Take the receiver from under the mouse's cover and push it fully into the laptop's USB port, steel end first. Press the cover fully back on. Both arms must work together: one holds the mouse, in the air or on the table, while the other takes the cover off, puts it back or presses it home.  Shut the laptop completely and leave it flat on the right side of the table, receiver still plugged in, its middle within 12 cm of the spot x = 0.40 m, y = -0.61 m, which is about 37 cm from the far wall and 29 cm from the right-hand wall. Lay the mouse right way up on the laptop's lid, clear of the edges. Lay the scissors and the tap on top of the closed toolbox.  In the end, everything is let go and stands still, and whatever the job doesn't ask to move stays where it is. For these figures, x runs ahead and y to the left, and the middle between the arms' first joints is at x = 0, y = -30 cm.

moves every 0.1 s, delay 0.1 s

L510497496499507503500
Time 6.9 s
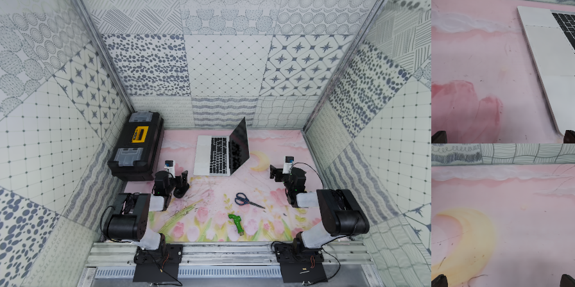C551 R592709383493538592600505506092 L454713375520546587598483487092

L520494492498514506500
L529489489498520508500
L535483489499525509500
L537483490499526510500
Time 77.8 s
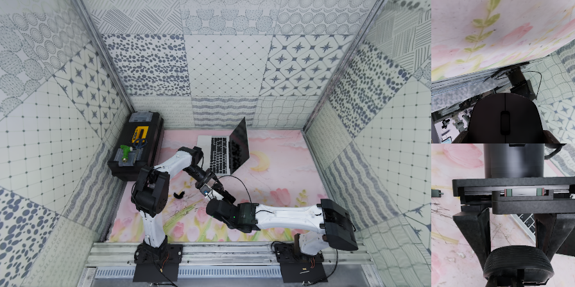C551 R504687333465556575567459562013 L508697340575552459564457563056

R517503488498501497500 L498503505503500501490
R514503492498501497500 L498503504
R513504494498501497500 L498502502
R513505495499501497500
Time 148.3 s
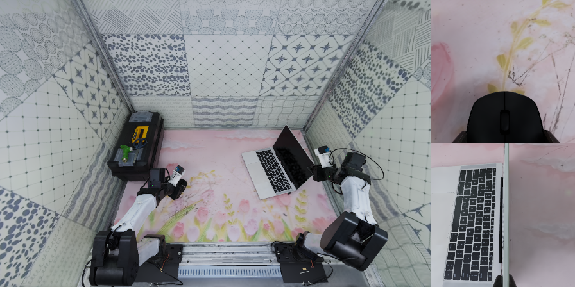C551 R617684365473570566596512526003 L460710353535578552583501444056

R489502497505486494497
R490502497505486494497
R491502496504487494497
R490502496504487494497
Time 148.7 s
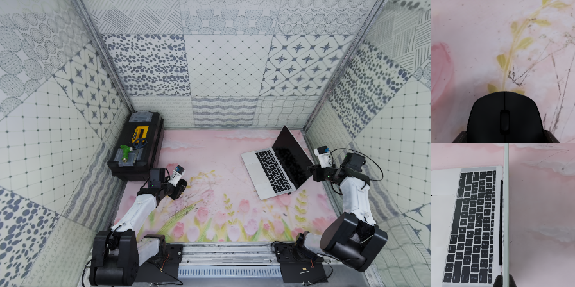C551 R617684365473569567596511527003 L460710353535578552583501444056

R490502496504487494497
R492502496503488494497
R494502496502490495497
R496503496501493496497
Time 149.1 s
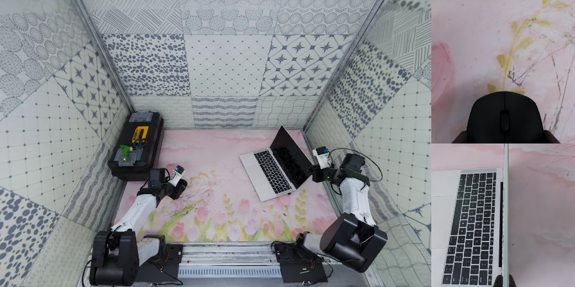C551 R615683365470567568594509533003 L460710353535578552583501444056

R498503497500495497497
R499503497499497497497
R500503497
R502503498
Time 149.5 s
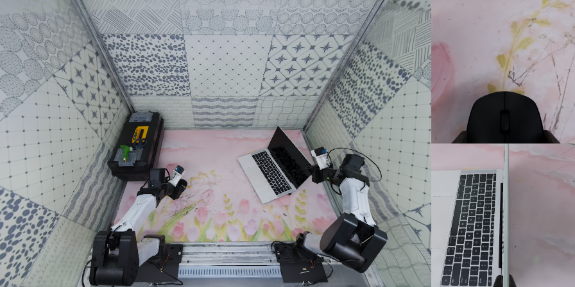C551 R614683365467566567592506539003 L460710353535578552583501444056

R503503498
R503503498
R503502499
R503503499
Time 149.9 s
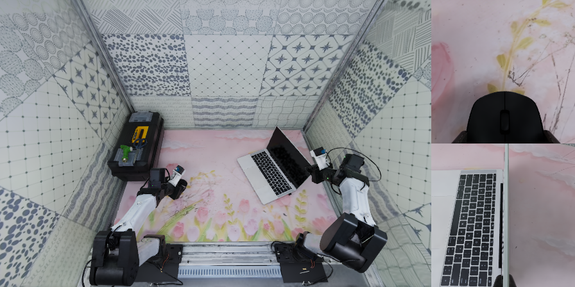C551 R613683365466566567591505541003 L460710353535578552583501444056

R502502499
R503502499
R503502499498502500527
R503502499498502500527
R500501499498502502519
R496496501500501505500
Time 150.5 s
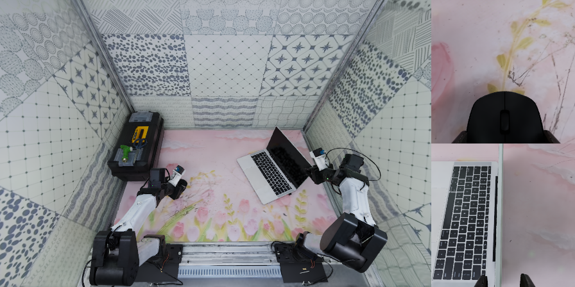C551 R615685364471570565592501540029 L460710353535578552583501444056

R495495502502501506500
R495494503502501506500
R486493500500501504540
R477493497498500501540
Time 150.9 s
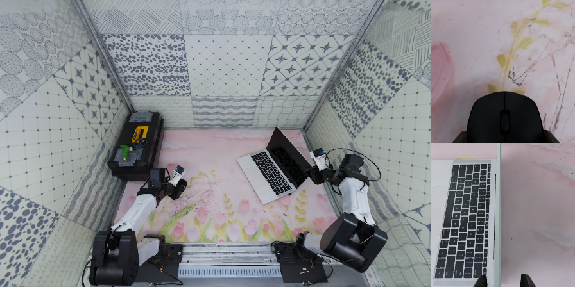C551 R615685364470570565592503539039 L460710353535578552583501444056

R470493494496500498540
R469494490494501496523
R472497487492503495513
R475501487491505495500
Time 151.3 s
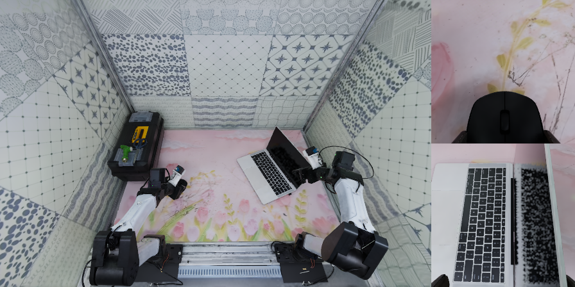C551 R605683363469572562591504541090 L460710353535578552583501444056

R476502487491505494500 L508495498493497497490
R474502486491505495500 L515489496486494495490
R465505484492505497500 L519485494480492494490
R460507483492505498500 L516488490476489494490
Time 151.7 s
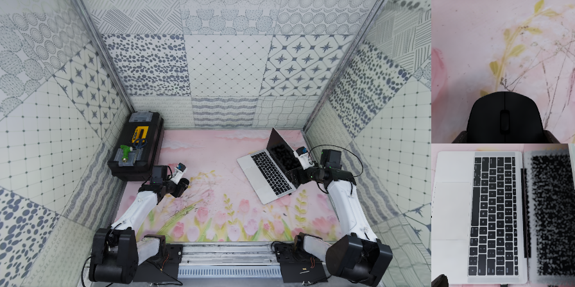C551 R597683360476579557592500539091 L464707354538579549583495444056

R469507485495504500500 L508498486479490497490
R472512486495505500500 L506503482478489497490
R471517487496506500500 L507502481477489498490
R469519487496505500500 L507499484479490498490
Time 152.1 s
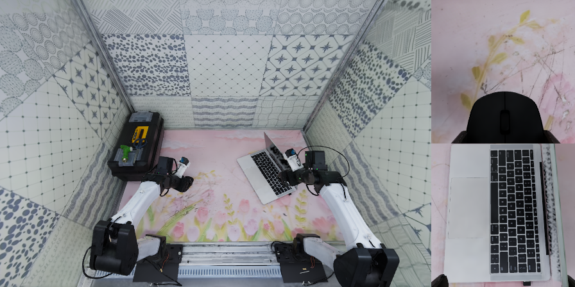C551 R586685357479582553593499538091 L469702354540584538586481452056

R469523488496506500500 L509497486479490498490
R472524491497508500500 L509499484478490497490
R477523493498507500500 L509501484479491497490
R478526495498507500500 L512501483477491496490
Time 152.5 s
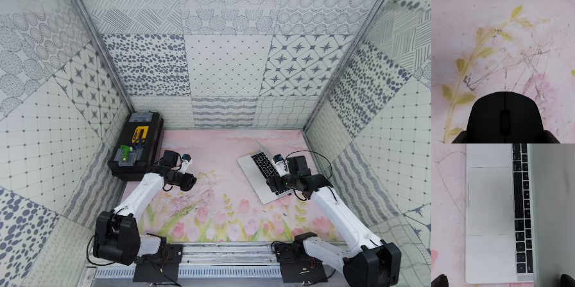C551 R575692352481585549593500537091 L473699353541587527588471463056

R479529498498508500500 L515500481475490495490
R478534498498507499500 L519500481473489494490
R480534499499507499500 L520502480471489493490
R486529502500507500500 L520503479470488493490
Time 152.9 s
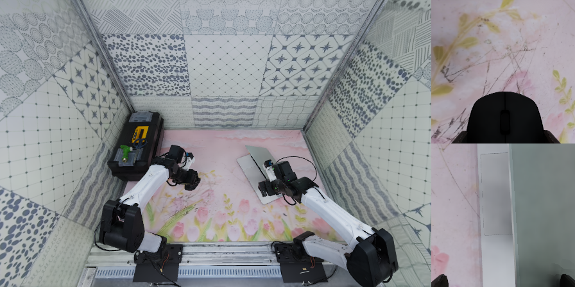C551 R567701350483587546594500534091 L479698352544589514589460477056

R489525504501506500500 L520503478469488493490
R491523505502505500500 L520501478470488493490
R491522504502504500500 L521500478470488493490
R493523503502504500500 L521500478469489493490
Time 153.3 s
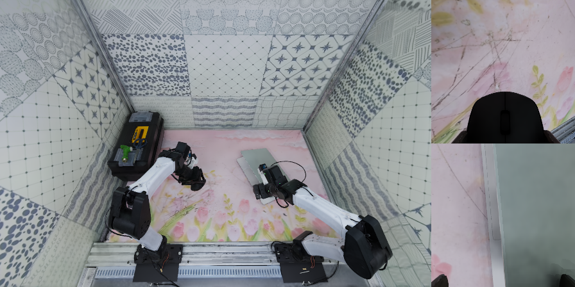C551 R563710349486589544595501530091 L486699351550587498586450497056

R493522504501504500500 L521499478469489493490
R495523504501504500500 L521499478468489493490
R495523504502503499500 L521497478468488492490
R497523504502503499500 L521497478468488492490
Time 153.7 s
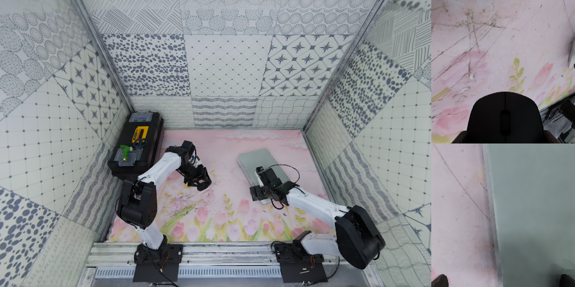C551 R561717350487590542596501528091 L493699349558580485581445517056

R497523504502502499500 L522496478468488493490
R498516504502502500500 L522495479468489493490
R499508503503502500500 L523495479468489493490
R501506500 L522494480467489492490
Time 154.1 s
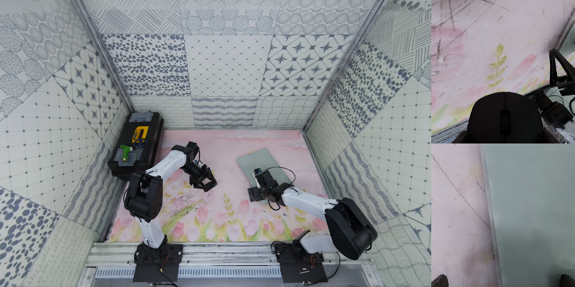C551 R560722351488589543597501526091 L500699347566570473574445538056

R502507497 L522494480467488492490
R502507496 L515494483474491495490
R502507496 L508494486481494497490
R503502493 L502496488486497499490
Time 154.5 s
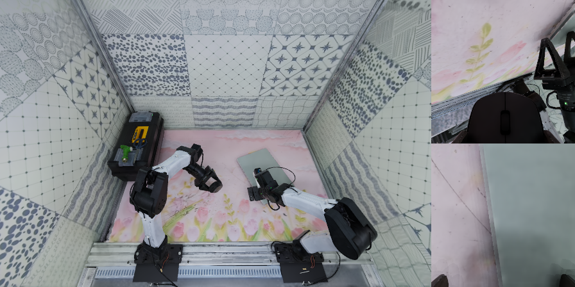C551 R560722352487588545597501525091 L507698345573559466566450556056

R504496491 L500498489489498499490
R506488488 L499499489490499500490
R507480485 L498499489490499500490
R506468484500499499500 L498500490491499501490
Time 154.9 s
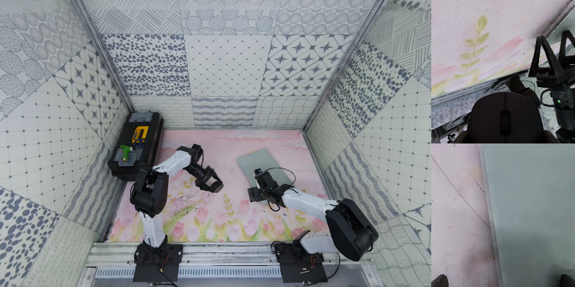C551 R560721350488589544597500525091 L507697344575556465564451558056

R504459484 L498500492493499501490
R498456485505497500460 L498500495496500501490
R494455487508496500460 L498501496
R488461486513493499460 L499501498
